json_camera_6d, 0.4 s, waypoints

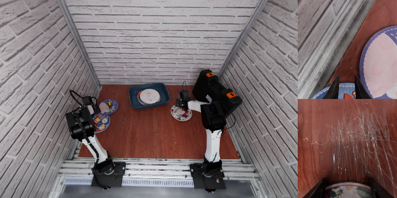R 294 40 1087, 9 1 100, 99 12 -9, 70. L -453 106 1006, -27 15 95, 87 -38 31, 26. Camera 886, 1 -63 -78
{"right": {"position": [0.294, 0.040, 1.087], "rotation": [0.117, -0.993, 0.004, 0.989, 0.116, -0.092], "gripper": 0.070}, "left": {"position": [-0.453, 0.106, 1.006], "rotation": [-0.411, -0.911, 0.026, 0.870, -0.384, 0.309], "gripper": 0.026}}

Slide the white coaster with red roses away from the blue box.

{"right": {"position": [0.284, 0.115, 1.046], "rotation": [0.104, -0.982, 0.159, 0.992, 0.090, -0.093], "gripper": 0.070}, "left": {"position": [-0.455, 0.112, 1.023], "rotation": [-0.403, -0.915, 0.014, 0.874, -0.380, 0.304], "gripper": 0.027}}
